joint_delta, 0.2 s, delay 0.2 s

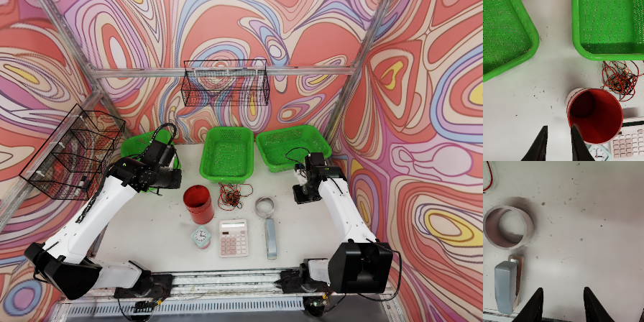R joints -1 76 67 -68 -2 -11, 266 -304 169, 24 5 -97, 17 -99 -1, 40. L joints -28 80 87 -69 -12 -20, 302 184 268, 50 -3 -86, -7 -100 -1, 22. Camera -122 -65 881, 64 0 -77, -2 -100 -1

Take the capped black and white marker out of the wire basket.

R500500500500500500499 L656477583396602681499
